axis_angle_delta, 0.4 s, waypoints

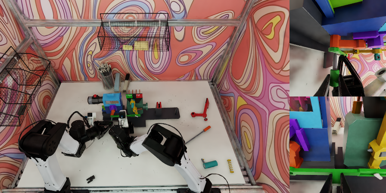R 387 56 65, 97 3 -24, 3 -100 1, 13. L 351 137 65, 61 -76 -22, 1 -27 96, 13. Camera -129 -56 880, 64 0 -77, -1 -100 0

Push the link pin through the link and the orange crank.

right position: -0.1 0.1 0.0; rotation: 0.98 -0.19 0.00 0.1; gripper: 0.0
left position: 0.4 0.1 -0.1; rotation: 0.37 -0.42 0.83 0.2; gripper: 0.0
